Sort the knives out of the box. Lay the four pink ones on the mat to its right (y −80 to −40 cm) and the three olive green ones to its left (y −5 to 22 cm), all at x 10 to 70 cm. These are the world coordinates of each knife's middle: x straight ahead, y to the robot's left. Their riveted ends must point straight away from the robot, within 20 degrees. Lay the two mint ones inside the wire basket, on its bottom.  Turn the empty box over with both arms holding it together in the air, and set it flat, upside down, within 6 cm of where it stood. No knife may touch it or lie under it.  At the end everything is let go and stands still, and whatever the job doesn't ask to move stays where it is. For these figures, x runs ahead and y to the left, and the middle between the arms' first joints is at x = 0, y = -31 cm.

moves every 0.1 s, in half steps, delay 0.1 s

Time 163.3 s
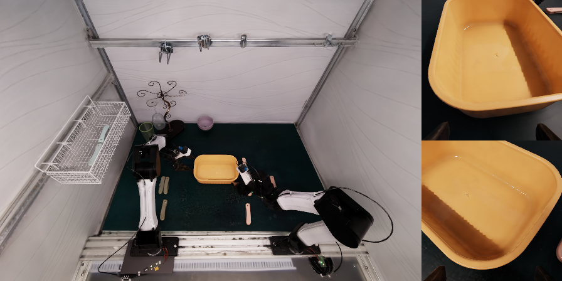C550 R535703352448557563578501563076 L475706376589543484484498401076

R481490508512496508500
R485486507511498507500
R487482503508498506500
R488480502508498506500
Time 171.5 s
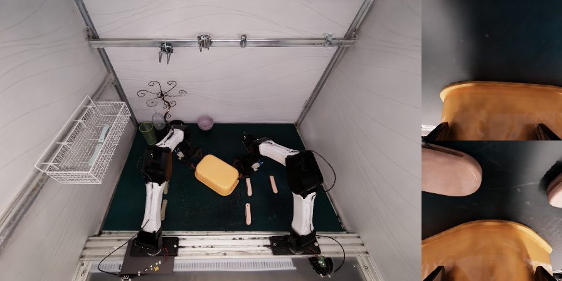C550 R535708363451586487527501404076 L483707375548585477545499589076

R551472480494502502500 L438484508495500504500
R562452474494500502500 L427464513
R549460468491498502500 L441468508
R531476468488498502500 L459482495495500507500
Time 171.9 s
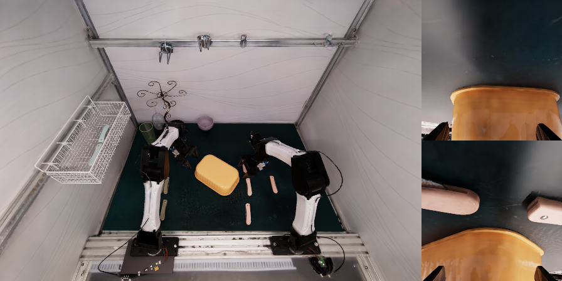C550 R543706364450586491524504403076 L475704378549584478544498590076

R510494465486496502500 L479500484492502506500
R504500468484496500500 L487506485492502506500
R502500469484498500500 L488508489494502508500
R502500472486500502500 L489508491495502507500
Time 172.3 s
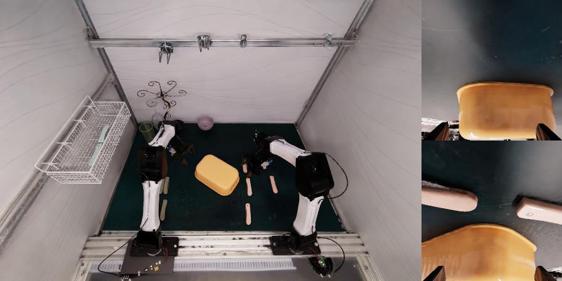C550 R546704363450586491525504403076 L472702378549584477544498590076

R502500477488500502500 L491508492495500507500
R500500484491500502500 L492504497
R499500490 L496502498
R499502496
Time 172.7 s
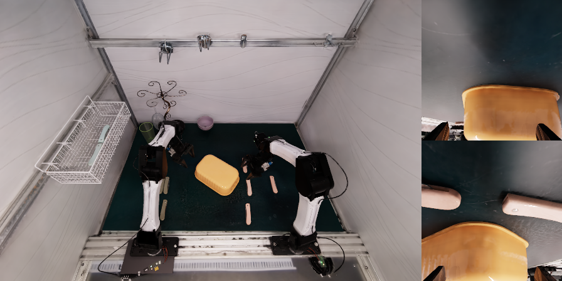C550 R546704361450586487525500403076 L471703377547585476545501589076

hold
hold
hold
hold
